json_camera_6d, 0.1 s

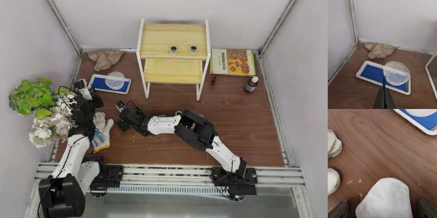R -197 42 1035, -49 -19 85, 74 -61 29, 93. L -326 -87 896, -8 -73 67, 99 -14 -4, 2. Camera 949, -2 -46 -89
{"right": {"position": [-0.197, 0.042, 1.035], "rotation": [-0.462, -0.770, -0.440, 0.740, -0.608, 0.288], "gripper": 0.093}, "left": {"position": [-0.326, -0.087, 0.896], "rotation": [-0.123, -0.664, -0.737, 0.989, -0.144, -0.036], "gripper": 0.002}}

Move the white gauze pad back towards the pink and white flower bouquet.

{"right": {"position": [-0.197, 0.042, 1.035], "rotation": [-0.460, -0.771, -0.440, 0.742, -0.606, 0.286], "gripper": 0.094}, "left": {"position": [-0.325, -0.087, 0.896], "rotation": [-0.123, -0.664, -0.737, 0.989, -0.143, -0.036], "gripper": 0.000}}
